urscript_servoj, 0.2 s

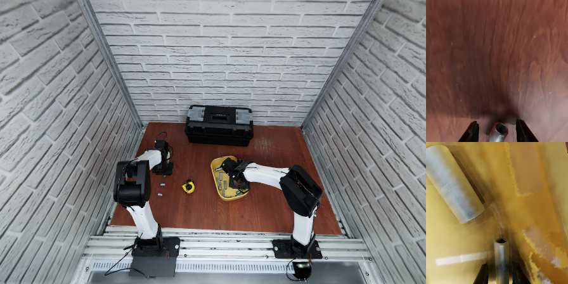R joints 44 112 72 -43 15 49, 296 -79 20, 25 -12 -96, -11 -99 9, 22. L joints 3 107 66 -39 -5 3, 361 334 20, 15 9 -98, 0 -100 -9, 37. Camera -113 66 891, 63 0 -78, 1 -100 1
servoj([0.7719, 1.9500, 1.2489, -0.7585, 0.2604, 0.8565]) # right
rq_move(195) # right
servoj([0.0459, 1.8718, 1.1493, -0.6769, -0.0826, 0.0593]) # left
rq_move(154) # left

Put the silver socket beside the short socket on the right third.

rq_move(197) # right
